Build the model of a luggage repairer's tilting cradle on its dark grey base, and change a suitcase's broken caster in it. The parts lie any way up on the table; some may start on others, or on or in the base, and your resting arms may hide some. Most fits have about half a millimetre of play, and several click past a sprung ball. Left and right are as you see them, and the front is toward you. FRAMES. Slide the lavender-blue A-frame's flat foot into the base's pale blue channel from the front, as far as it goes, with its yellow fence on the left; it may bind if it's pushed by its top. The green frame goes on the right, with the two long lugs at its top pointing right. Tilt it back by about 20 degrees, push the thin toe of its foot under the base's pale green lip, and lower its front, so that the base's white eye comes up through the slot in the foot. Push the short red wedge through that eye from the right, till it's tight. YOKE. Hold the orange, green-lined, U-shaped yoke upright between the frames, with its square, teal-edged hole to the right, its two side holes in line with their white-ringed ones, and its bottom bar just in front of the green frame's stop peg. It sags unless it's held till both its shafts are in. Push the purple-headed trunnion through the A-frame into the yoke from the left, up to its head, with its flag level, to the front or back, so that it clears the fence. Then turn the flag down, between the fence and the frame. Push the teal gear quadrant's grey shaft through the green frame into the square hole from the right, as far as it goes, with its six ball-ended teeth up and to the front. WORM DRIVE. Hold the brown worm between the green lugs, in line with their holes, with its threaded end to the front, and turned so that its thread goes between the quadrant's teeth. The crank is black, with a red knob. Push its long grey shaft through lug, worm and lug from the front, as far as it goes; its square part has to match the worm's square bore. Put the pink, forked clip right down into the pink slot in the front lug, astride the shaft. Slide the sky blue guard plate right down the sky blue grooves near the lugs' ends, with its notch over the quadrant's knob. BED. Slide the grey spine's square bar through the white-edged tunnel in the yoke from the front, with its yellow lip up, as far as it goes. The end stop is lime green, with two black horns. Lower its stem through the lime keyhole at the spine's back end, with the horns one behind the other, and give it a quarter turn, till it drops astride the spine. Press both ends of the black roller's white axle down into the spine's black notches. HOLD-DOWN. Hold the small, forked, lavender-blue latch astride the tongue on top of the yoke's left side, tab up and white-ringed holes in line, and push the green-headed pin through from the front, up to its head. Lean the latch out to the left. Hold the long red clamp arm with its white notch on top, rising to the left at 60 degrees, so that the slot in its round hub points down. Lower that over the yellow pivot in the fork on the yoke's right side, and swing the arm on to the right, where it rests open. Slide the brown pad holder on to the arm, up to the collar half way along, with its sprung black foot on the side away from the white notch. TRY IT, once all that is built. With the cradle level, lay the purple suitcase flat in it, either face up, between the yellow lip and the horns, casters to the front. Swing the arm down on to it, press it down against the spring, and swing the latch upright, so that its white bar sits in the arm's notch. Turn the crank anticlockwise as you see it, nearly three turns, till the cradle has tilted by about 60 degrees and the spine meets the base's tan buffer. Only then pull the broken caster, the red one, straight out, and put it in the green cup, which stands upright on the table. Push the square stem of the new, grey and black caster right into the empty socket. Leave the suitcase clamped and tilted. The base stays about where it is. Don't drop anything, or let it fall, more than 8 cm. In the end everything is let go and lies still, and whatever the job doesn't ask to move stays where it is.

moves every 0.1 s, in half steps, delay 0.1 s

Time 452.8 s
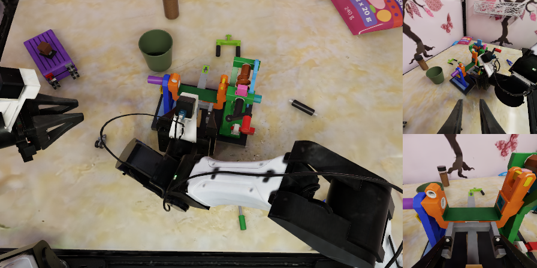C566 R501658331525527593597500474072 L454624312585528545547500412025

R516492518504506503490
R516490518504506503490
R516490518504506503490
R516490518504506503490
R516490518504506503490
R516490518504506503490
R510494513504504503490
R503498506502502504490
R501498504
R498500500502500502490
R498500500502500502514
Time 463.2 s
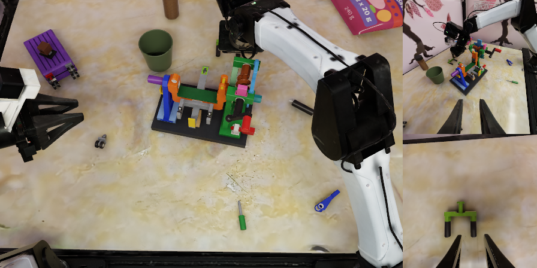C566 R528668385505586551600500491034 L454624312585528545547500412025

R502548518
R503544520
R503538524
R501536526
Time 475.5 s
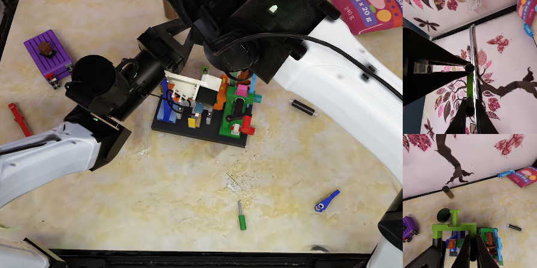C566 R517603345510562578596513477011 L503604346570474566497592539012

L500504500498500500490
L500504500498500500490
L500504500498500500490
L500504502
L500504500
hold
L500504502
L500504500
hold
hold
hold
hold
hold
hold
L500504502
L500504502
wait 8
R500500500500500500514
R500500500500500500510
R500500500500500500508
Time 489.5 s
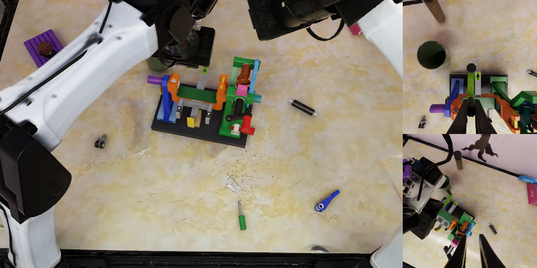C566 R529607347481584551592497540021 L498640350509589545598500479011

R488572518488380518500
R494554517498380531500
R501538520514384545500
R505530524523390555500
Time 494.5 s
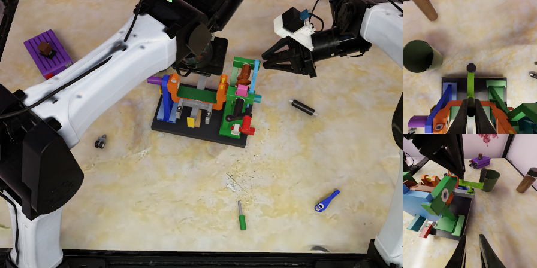C566 R537649357410544504505501600021 L504647350508589545598502479011

L502496502
L502496502
L502496502
L502494500
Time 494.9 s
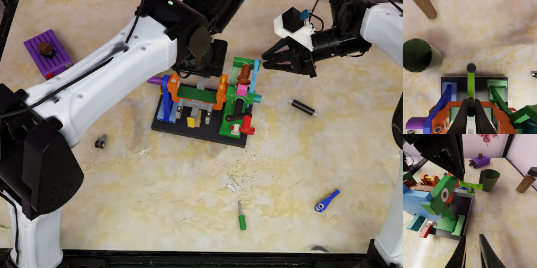C566 R537649357410544504505501600021 L504648350508589545598502479011

L502494500
L500494500
L500494500
L500494498
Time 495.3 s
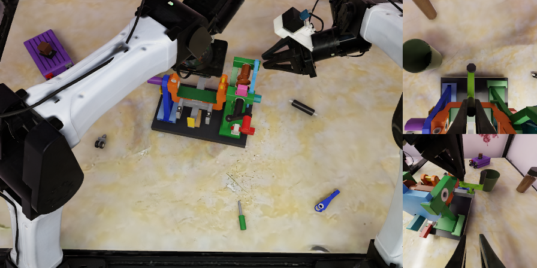C566 R537649357410544504505501600021 L504648350508589546598502479011

L500494498
L500494498
L500492500
L500492500
L500492500
L500492500
L500492500
L500492500
L500492500
L500492500
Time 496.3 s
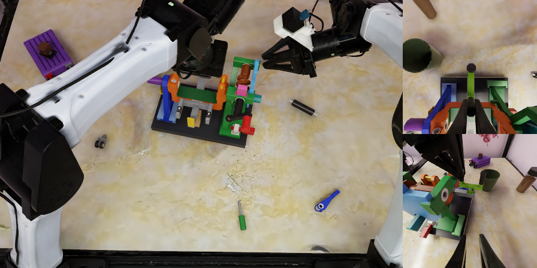C566 R537649357410544504505501600021 L504648350508589546598502479011

L500496500
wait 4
L502500502
L502502502
L502504502
L502504502502500498490
L502506502
L502510500
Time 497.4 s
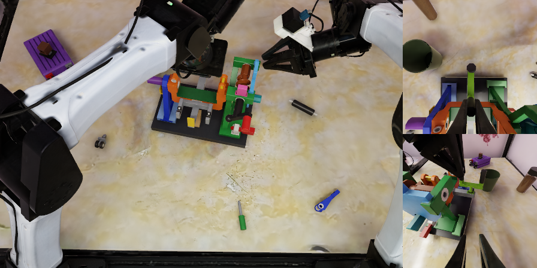C566 R537649357410544504505501600021 L504647350509588546598501479011

L502514500
L502518500
L502518500
L502520500
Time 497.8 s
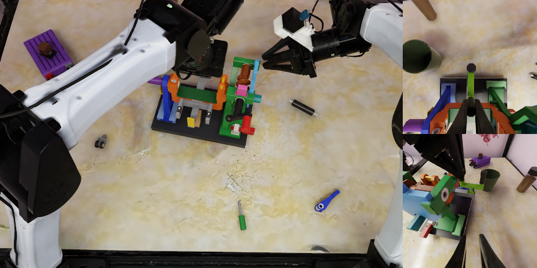C566 R537649357410544504505501600021 L504648350509588547598501479011

L502520500
L500522500
L500526500
L500530498
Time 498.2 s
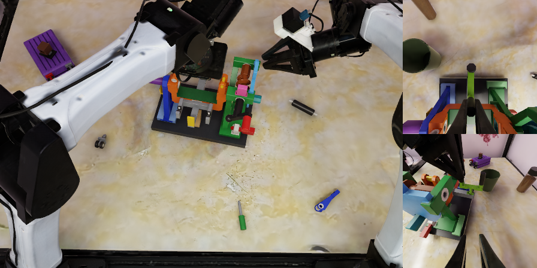C566 R537649357410544504505501600021 L504649350509588547598501479011

L499534496496500502490
L497538494493500505490
L495542493491500505490
L495542493491500505490
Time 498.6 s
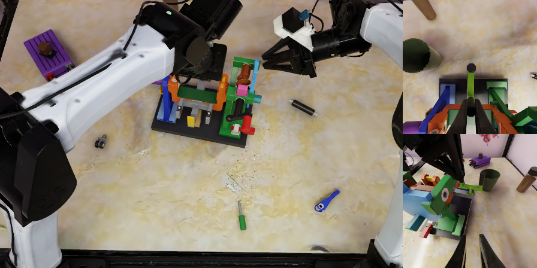C566 R537649357410544504505501600021 L504649350510587548598501479011

L495546489489500507490
L492552487487500508490
L490556485485500508490
L490560483483500510490
L490560483483500510490
L490560483485502510490
L490560483485502510490
L490558483485502510490
L492548487487502508490
L492548487487502508490
L492546487487502508490
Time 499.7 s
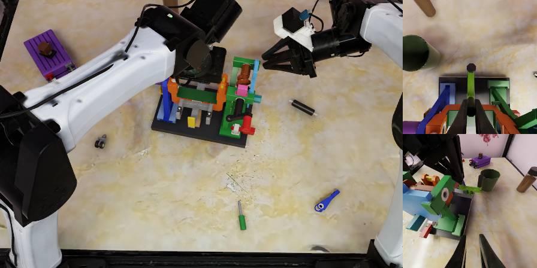C566 R537649357410544504505501600021 L504651349509588547598501479011

L494540487487502508490
L500500500500500500490
L500500500
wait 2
L496504499494500501490
L494506499490500503490
L496506501488500502490
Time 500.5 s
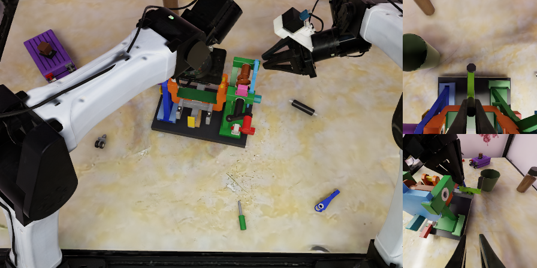C566 R537649357410544504505501600021 L504652349509588547598501479011

L500506502488500502490
L498508500490500501490
L498502498494500499490
L496504497494500499490
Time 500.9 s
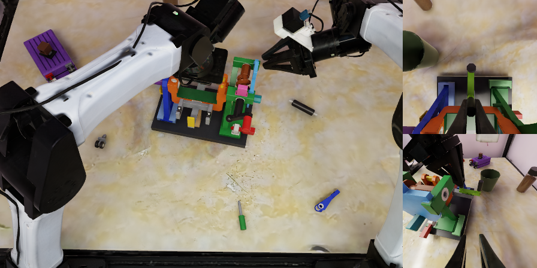C566 R537649357410544504505501600021 L504653349507590543598502479011

L496506497494500499490
L493510495494500501490
L493512495492500501490
L493516493492500501490
L493518491490500501490
L493520491490500503490
L491524489490500503490
L491524489490500503490
L491524489490500503490
L491524489490500503490
L491524489490500503490
L491524489490500503490
L491524489490500503490
L491524489490500503490
L491524489490500503490
L493518493490500501490
L496510497492500501490
L498506498494500499490
L498502502
L496502502494504499490
L494504503496506499490
L494504501496506499514
L494504501496506499500
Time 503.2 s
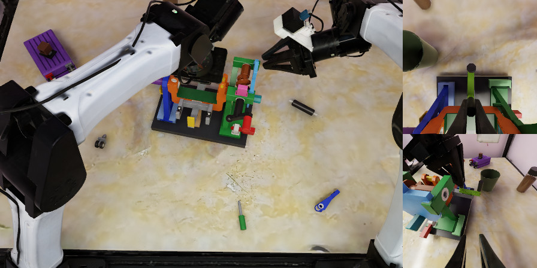C566 R537649357410544504505501600021 L504653349508590542598501478012

L494504499
L499494506500502498490
L501490510503502496490
L502490512504500498494
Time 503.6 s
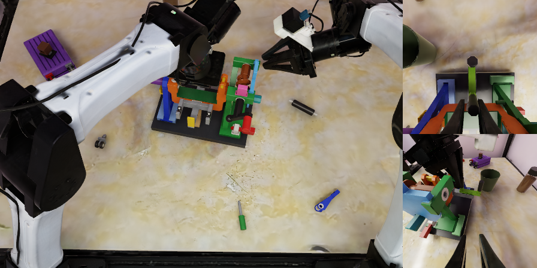C566 R537649357410544504505501600021 L503655347508592539597501477017

L503490510
L505490509
L507490507
L507488509503514496500
L509490509503528496500
